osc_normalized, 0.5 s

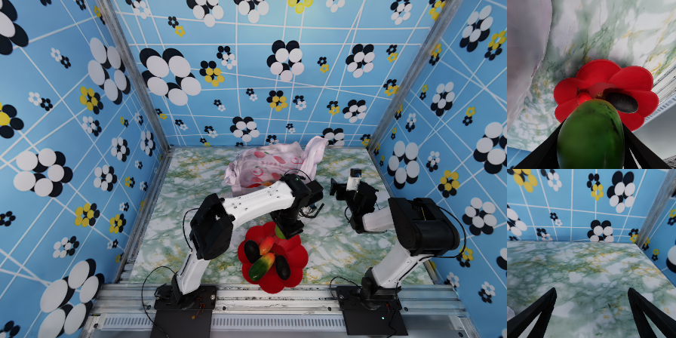R 423 -312 115, 97 -2 -24, -2 -100 2, 92. L 190 -28 132, -2 4 -100, -87 -49 0, 62. Camera -136 78 842, 65 0 -76, 0 -100 0

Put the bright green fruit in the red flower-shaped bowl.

[0.000, 0.000, 0.000, 0.000, 0.000, 0.000, -1.00, -0.030, -0.019, -0.191, 0.042, 0.035, -0.018, -0.11]
